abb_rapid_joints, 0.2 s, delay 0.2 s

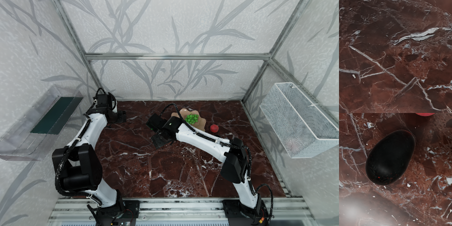R joints 56 125 118 -64 11 23, 309 91 137, 33 15 -93, 51 -86 5, 83. L joints 10 98 79 -38 0 0, 436 372 163, 54 9 -84, 14 -99 -1, 81. Camera -50 60 798, 64 0 -77, 0 -100 0
T_ROB_R: MoveAbsJ [56.2,125.3,117.6,-64.2,11.3,23.0], vmax, fine, tool0;
T_ROB_R: g_MoveTo 83.2;
T_ROB_L: MoveAbsJ [9.5,97.7,79.3,-37.9,0.1,0.3], vmax, fine, tool0;
T_ROB_L: g_MoveTo 81.0;

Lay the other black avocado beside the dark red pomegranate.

T_ROB_R: MoveAbsJ [53.2,113.8,101.6,-54.6,0.6,0.3], vmax, fine, tool0;
T_ROB_R: g_MoveTo 83.7;
T_ROB_L: g_MoveTo 81.7;
